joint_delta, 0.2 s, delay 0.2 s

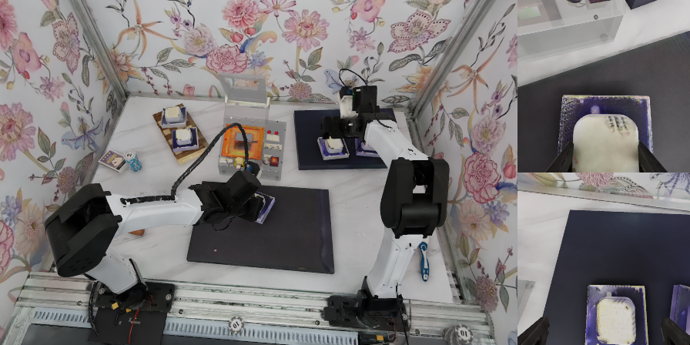R joints 5 113 89 -26 -9 -3, 518 -232 135, 62 21 -76, 22 -97 -9, 93. L joints -53 91 51 -14 -11 -29, 262 14 82, 51 -35 -79, -38 -91 15, 51. Camera -149 -29 865, 55 4 -83, 7 -100 1

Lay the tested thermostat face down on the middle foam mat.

R506518464536551470501 L486524526466444527484
